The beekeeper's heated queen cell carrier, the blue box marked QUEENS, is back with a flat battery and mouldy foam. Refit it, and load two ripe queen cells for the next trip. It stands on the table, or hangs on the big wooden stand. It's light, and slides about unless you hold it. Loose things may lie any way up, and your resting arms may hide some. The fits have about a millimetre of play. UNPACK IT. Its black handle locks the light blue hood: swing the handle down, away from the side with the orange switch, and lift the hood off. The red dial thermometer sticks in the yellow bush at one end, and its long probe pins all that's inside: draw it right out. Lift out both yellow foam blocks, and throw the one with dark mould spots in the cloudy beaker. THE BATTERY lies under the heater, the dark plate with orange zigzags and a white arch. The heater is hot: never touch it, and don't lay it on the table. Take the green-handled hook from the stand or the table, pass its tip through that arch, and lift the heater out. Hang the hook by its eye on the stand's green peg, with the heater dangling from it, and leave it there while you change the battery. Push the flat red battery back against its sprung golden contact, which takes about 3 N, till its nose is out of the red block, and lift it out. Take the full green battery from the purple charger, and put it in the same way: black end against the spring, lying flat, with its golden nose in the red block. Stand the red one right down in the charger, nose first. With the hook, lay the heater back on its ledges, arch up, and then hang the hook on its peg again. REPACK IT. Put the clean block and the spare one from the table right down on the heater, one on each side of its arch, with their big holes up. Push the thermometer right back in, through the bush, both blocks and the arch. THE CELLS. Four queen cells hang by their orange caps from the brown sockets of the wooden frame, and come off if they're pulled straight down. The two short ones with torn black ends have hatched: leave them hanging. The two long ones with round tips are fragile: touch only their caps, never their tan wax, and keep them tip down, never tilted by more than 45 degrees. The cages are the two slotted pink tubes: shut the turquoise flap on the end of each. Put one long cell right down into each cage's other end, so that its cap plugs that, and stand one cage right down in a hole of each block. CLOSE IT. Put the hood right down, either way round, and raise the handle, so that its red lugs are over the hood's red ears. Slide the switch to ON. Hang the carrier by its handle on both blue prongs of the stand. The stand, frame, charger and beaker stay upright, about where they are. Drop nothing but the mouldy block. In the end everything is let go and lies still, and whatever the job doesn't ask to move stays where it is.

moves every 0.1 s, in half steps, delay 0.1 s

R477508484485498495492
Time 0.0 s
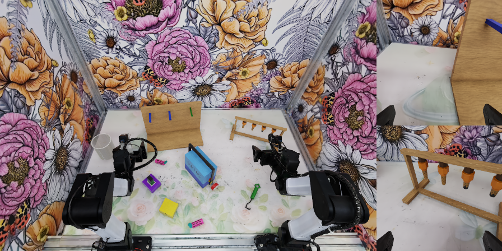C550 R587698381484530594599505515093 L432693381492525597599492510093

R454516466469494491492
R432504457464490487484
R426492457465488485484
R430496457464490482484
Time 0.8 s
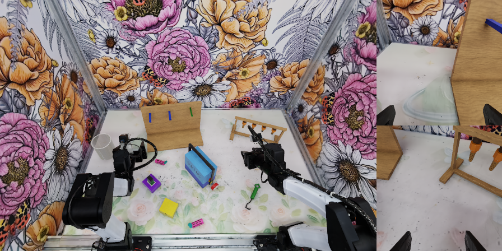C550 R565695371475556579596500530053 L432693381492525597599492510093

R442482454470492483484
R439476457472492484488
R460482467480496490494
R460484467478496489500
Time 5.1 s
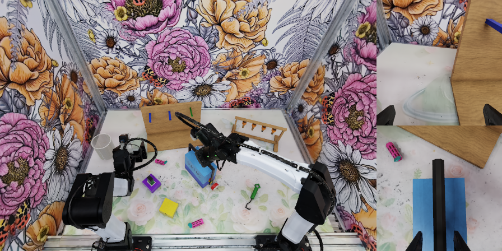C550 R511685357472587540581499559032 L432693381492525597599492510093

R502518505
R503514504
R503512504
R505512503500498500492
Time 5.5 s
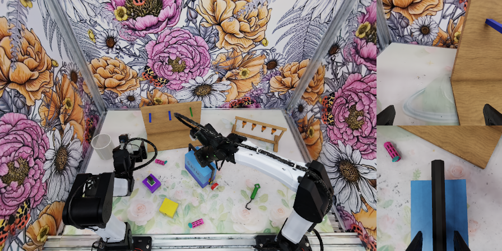C550 R511686358472587540581499559032 L432693381492525597599492510093

R505512503500498500492
R505510503500498500484
R504504502500498500484
R499500502500498500487
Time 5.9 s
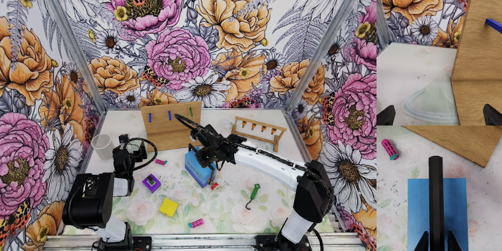C550 R511688358472587539580499559017 L432693381492525597599492510093

R501498503500500500490
R502498501500500500495
R502498501500500500495
R508478493497498496495
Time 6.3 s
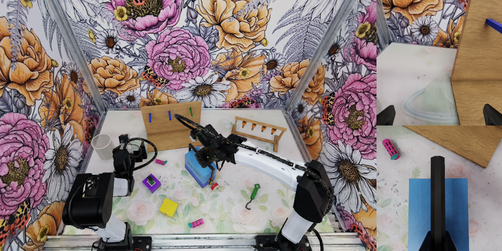C550 R511688358471587539580499560013 L432693381492525597599492510093

R516460486493498492490
R503428490497488496490
R487398496504480502490
R477406502509466509490
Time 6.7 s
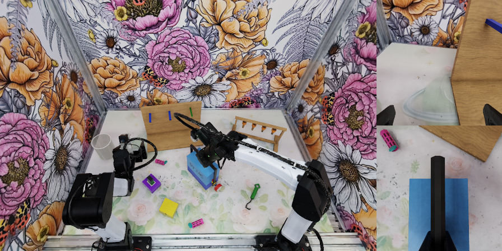C550 R513686356475591534578498562013 L432693381492525597599492510093

R474420507511456514490
R481448506510448512490
R487460503509444509490
R484460501508440511490
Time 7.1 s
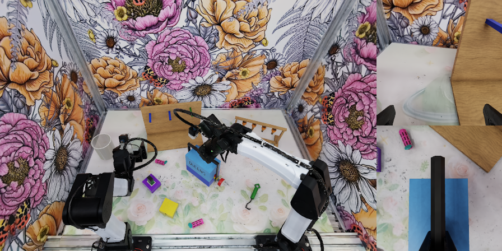C550 R513681356469591528566499576013 L432693381492525597599492510093

R478458500509438513490
R473454500508438515490
R473452500508436515490
R475452497508436515490
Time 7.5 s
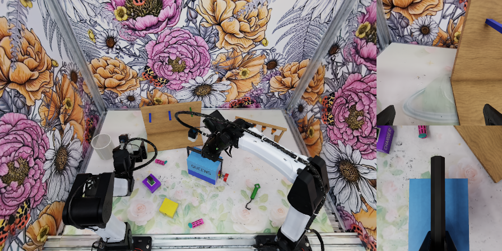C550 R514682357463591517544501590013 L432693381492525597599492510093

R477454493505436516490
R477454497507440517490
R474452503507444517490
R472462506509454518490
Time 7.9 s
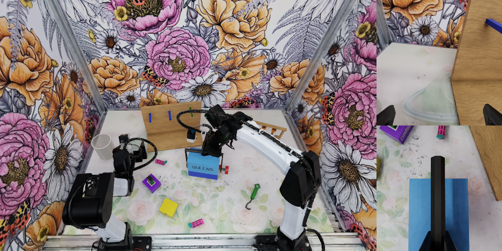C550 R514682359459591506518501598013 L432693381492525597599492510093

R472470506509464518490
R477480497505476516490
R477486493504484515490
R475488497505490518490
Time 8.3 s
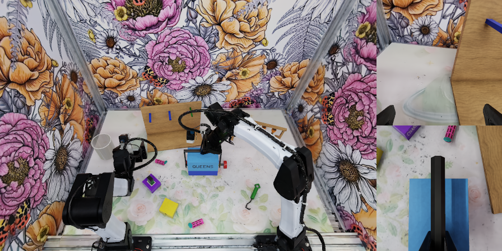C550 R513684361457590502503499600013 L432693381492525597599492510093

R474494498506492519490
R478496496503494517490
R479488497503496517490
R482492491503496513490
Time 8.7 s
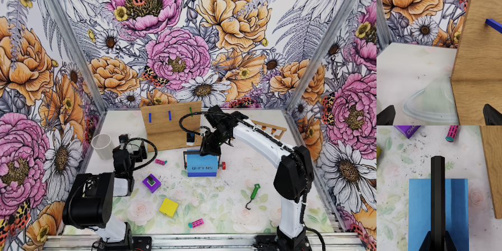C550 R512687361455589501501500600013 L432693381492525597599492510093

R485496490502496510490
R486502488501496507490
R487506487499496506490
R487512487497496505490
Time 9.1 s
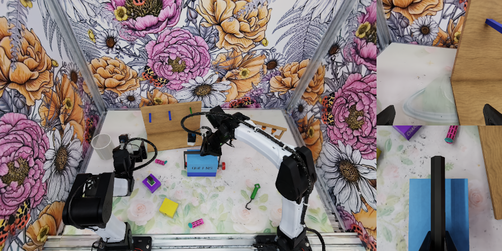C550 R513688361453588502502499600013 L432693381492525597599492510093

R485514486
R485512486
R485512486
R485512486
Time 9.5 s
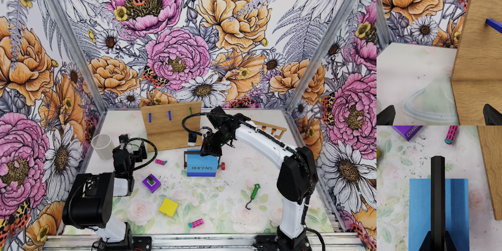C550 R513688361452588502502499600013 L432693381492525597599492510093

R487512487
R487512487
R487512487
R487512487
R487512487
R487512487
R487512487
R487512487
R487512487
R487512487
R486506482501500503508
R486500478507502504500
R485506454511504505500
R484514434510504503500
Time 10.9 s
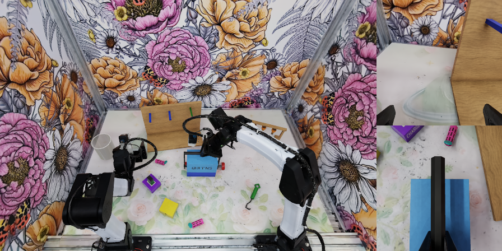C550 R513688360450587505502495600013 L432693381492525597599492510093

R483528416507504504500
R482542404501502503500
R486538420493502501500
R488554420489500499500
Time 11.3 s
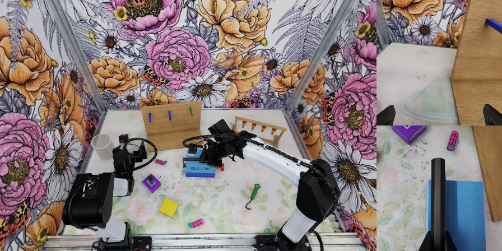C550 R511689352447583517503482598014 L432693381492525597599492510093

R491570420490500497508
R495568428489500495500
R497582434490500493500
R498578454497502496500
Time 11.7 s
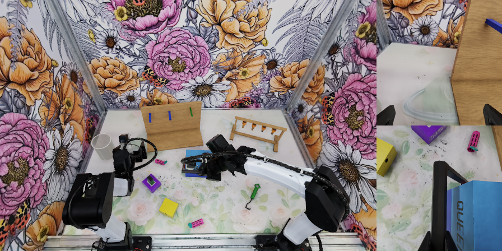C550 R510697341446583515501483599014 L432693381492525597599492510093

R499554475
R498548486506506501500
R496546494508506502500
R497550492509506500500
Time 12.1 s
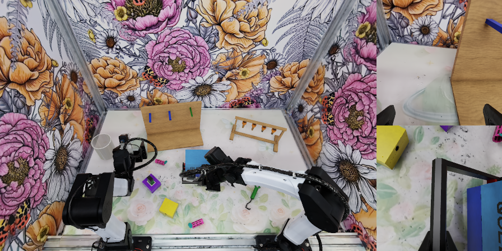C550 R510707335447584513499484599014 L432693381492525597599492510093

R501546494504506497500
R506542496500506496500
R508540497498506495500
R509536495499506493500
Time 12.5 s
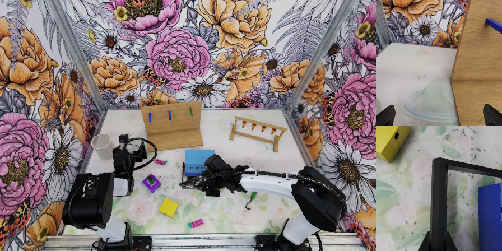C550 R510714333447583515499481598014 L432693381492525597599492510093

R511532496497506492500
R512530495495506491500
R514530494495506491500
R515530492495506491500
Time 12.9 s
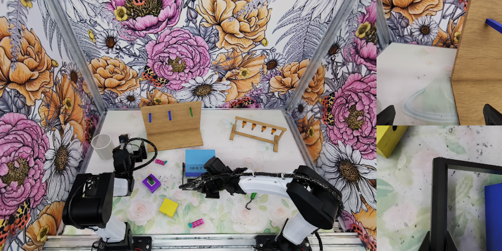C550 R510717333447583516498481598014 L432693381492525597599492510093

R515530492494506490500
R515526492494506490500
R516524490494506490500
R515518492494506490500
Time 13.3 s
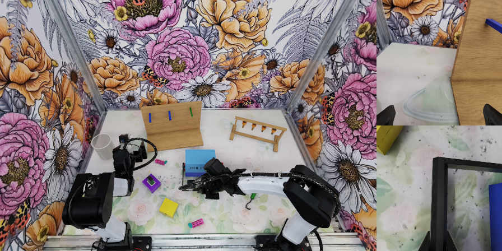C550 R510719333447583516498480598014 L432693381492525597599492510093

R515518492494506490500
R515516492494506490500
R516516490494506490500
R515514492493504492500
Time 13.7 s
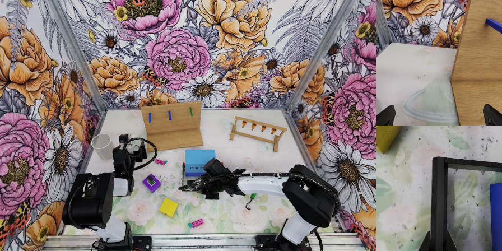C550 R510720333448584516499480598014 L432693381492525597599492510093

R515512492495504493500
R512510493495502493500
R509508495
R504504496
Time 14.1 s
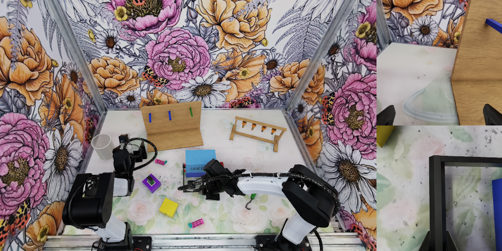C550 R512721333450585516500482598013 L432693381492525597599492510093

hold
hold
hold
R497496501
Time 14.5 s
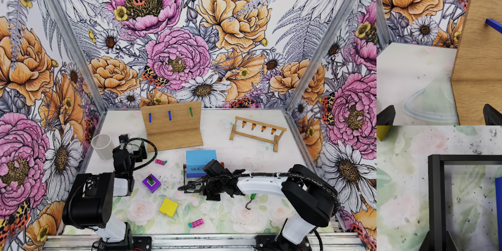C550 R513722332452587515500483599013 L432693381492525597599492510093

R496496503
R495496502
R495496502
R496496503
R496496503
R496496503
R496496503501500503538
R497496501501500503538
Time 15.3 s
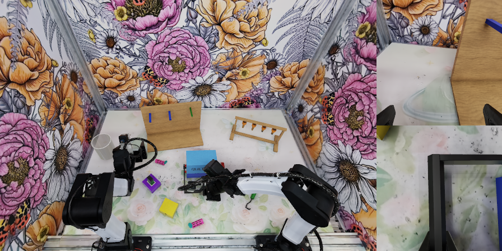C550 R513722332453587515500483599021 L432693381492525597599492510093

R494496504503500504522
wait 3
R519488489497498496500
R542476478493498492500
R554452473489496490500
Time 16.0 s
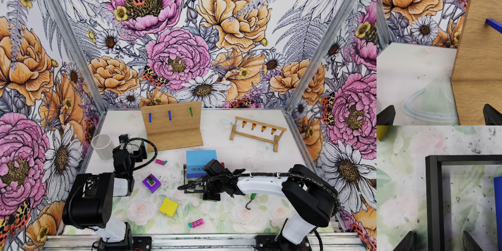C550 R513722332453587514501484599051 L432693381492525597599492510093

R554430473488496492500
R543400485491496496500
R532378494494494499500
R523360503493492505540
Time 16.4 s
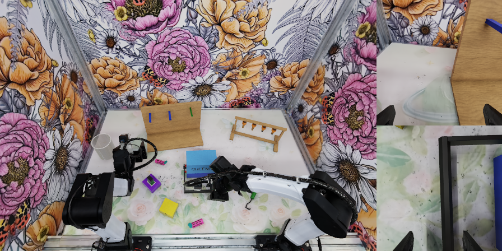C550 R520712329457590510501489599051 L432693381492525597599492510093

R524356501492490507540
R514378531488492507523
R502398559484496505500
R484438573483498503500
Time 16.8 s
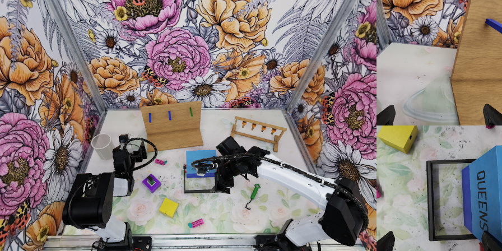C550 R521690335453588509501491600091 L432693381492525597599492510093

R472476566483496498500
R466496550485492499500
R462494550490492502500
R461486552497494505500
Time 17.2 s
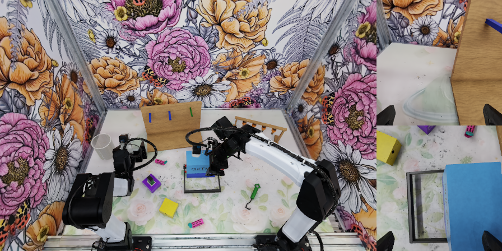C550 R516686348454589503502498600092 L432693381492525597599492510093

R465484552501496507500
R472486544501498507500
R477488538502498505500
R485488526502496505500
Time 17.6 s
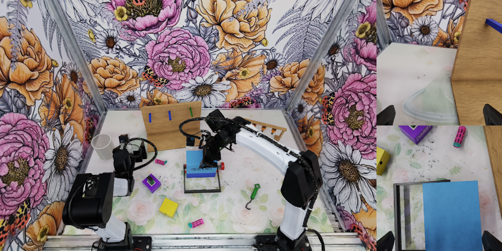C550 R511686356452588502502499600092 L432693381492525597599492510093

R487496518
R488502512
R488506512498496504500
R485506513
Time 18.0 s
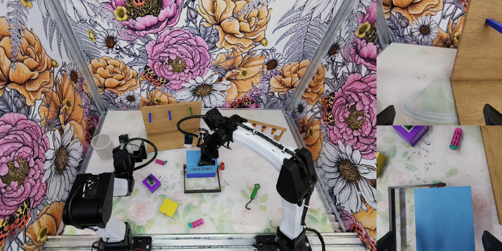C550 R509687358453588501502499600092 L432693381492525597599492510093

R483502512500496504500
R483500512502496505500
R483498512502496505500
R486494511504496506500
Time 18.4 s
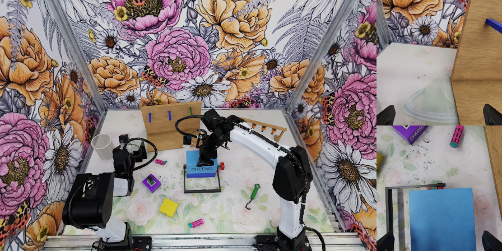C550 R508690359454589500502501600092 L432693381492525597599492510093

R487490509504496506500
R488488510504496506500
R489488508504496506500
R489488508504496506500
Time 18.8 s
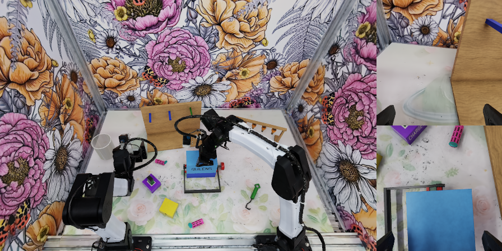C550 R508691360454589500502501600092 L432693381492525597599492510093

R490488506504496506500
R490490506504496506500
R493494505
R496496503
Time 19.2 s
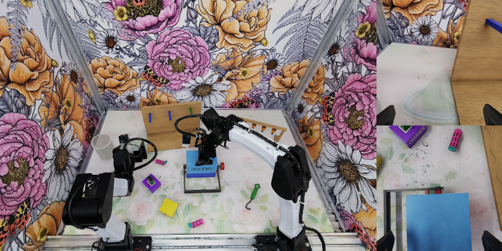C550 R507689360452588500501500600092 L432693381492525597599492510093

hold
hold
hold
R491516505502498501500
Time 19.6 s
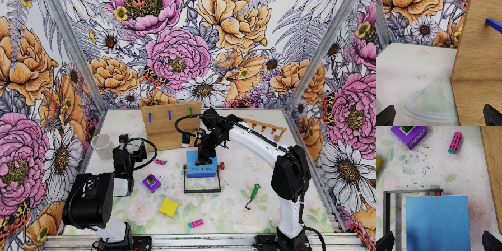C550 R506689360451587500500500600092 L432693381492525597599492510093

R483530507505496503500
R484544505
R488556496500498500500
R492554489
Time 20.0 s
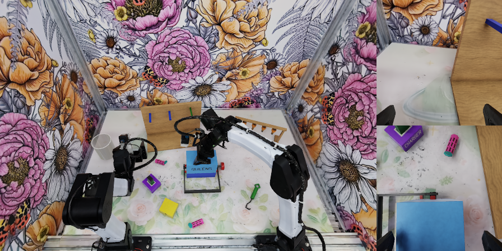C550 R505691362449586502499497600092 L432693381492525597599492510093

R495552488496498496500
R497552487496500494500
R499552488496500489500
R503554490496500489500
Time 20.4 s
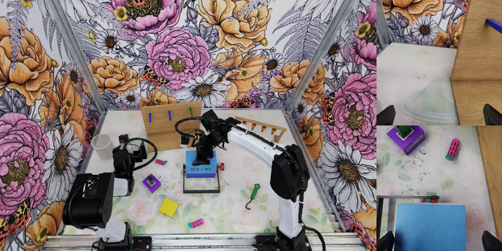C550 R503692362446584501498498600092 L432693381492525597599492510093

R505554489495502487500
R505554489495502487492
R505554489495502487492
R504552491497502487484
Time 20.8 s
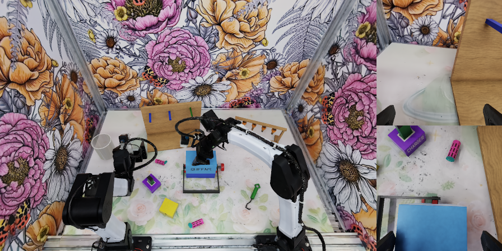C550 R503692361445584500498498600087 L432693381492525597599492510093

R505550494497502487484
R505550498500502487484
R511550501501504485484
R513550502499504484484
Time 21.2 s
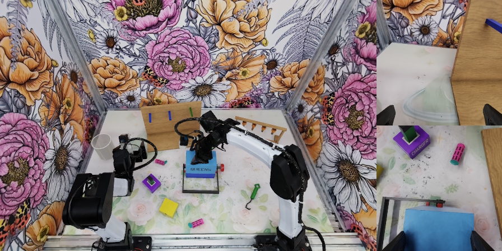C550 R502692360444583498496500600065 L432693381492525597599492510093

R516550503501504485484
R517550506501506485484
R519550507502506483484
R522550509501506480484
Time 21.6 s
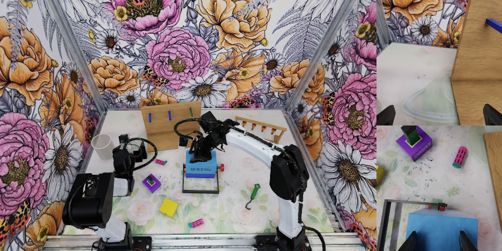C550 R501692359443582497495500600041 L432693381492525597599492510093

R525550508501506480484
R526550511501508480484
R526550511501508480484
R526550511501508480487
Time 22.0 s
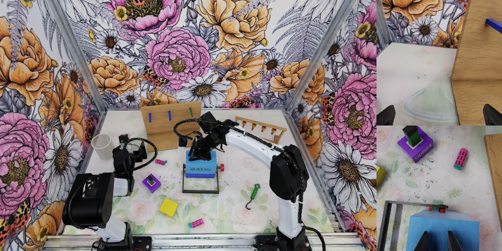C550 R500692359443582497494500600017 L432693381492525597599492510093

R527550509501508480490
R529550510501508480492
R530550508499508479500
R530550506499508479500
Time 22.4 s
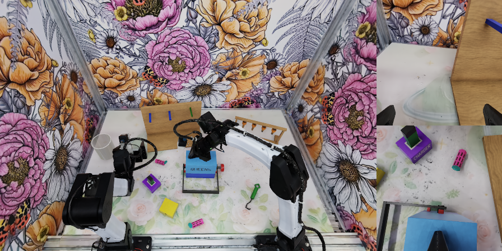C550 R500692359442582498494499600000 L432693381492525597599492510093

R529550505499508479500
R529548505499508479500
R535536497494508477500
R543524490491508473500
R537494502495510478500
R530462517502512483500
R553458506500518487500
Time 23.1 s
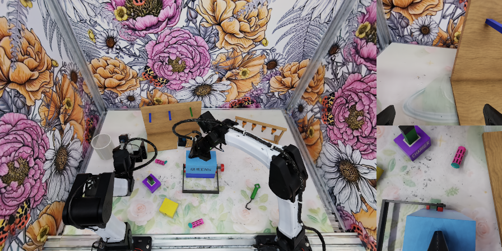C550 R501692360446584499496498600000 L432693381492525597599492510093

R574458490499522493500
R580458477496524498500
R589452468497526501500
R587450469501526503500
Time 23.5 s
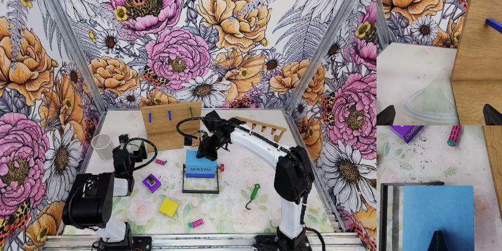C550 R511692359453588502504500600000 L432693381492525597599492510093

R587450467502528505500
R567448477505522507500
R565448481507526508500
R570454481507528508500
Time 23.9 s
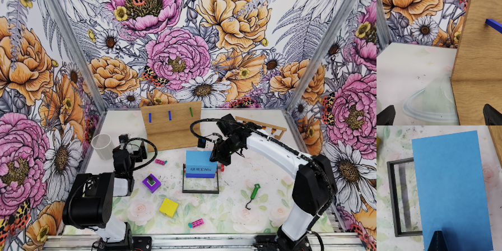C550 R524690355455589506516502599000 L432693381492525597599492510093

R582460474504534506500
R564458483505528507500
R563458482507532508500
R567466477505536507500
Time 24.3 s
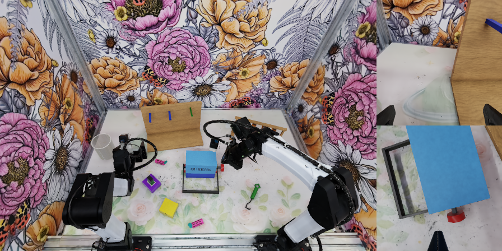C550 R535689351457589512530501595000 L432693381492525597599492510093

R571470475504536506500
R574466476505542507500
R575470475505546507500
R558476477504538506500
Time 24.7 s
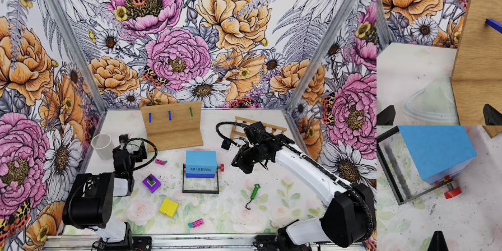C550 R547688348460589520546501589000 L432693381492525597599492510093

R562476477506540505500
R568478475504544504500
R558480477504538504500
R561476476504540504500
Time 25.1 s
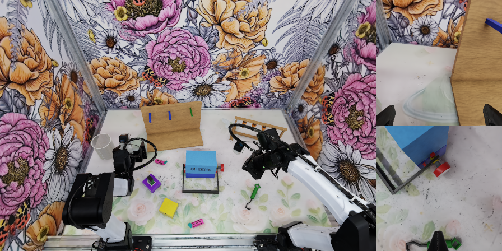C550 R557688344465590528563500578000 L432693381492525597599492510093

R567482473504542504500
R555486474502534505500
R560486469504532504500
R564488469506532505500
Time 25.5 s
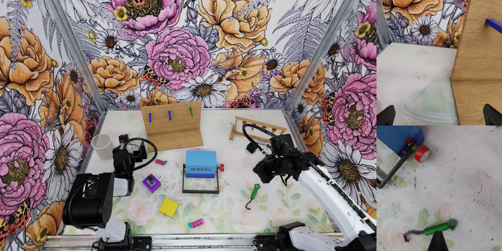C550 R567688342471589535576500565000 L432693381492525597599492510093

R554490473506526505500
R558492473507524504500
R560498474508520502500
R570506470508520502500
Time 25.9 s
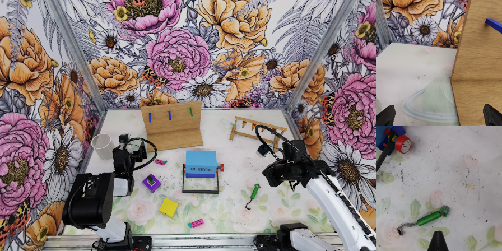C550 R577689339477589540585499552000 L432693381492525597599492510093

R570508467510516503500
R565510472512512504500
R564514474513510502500
R540506482513504502500
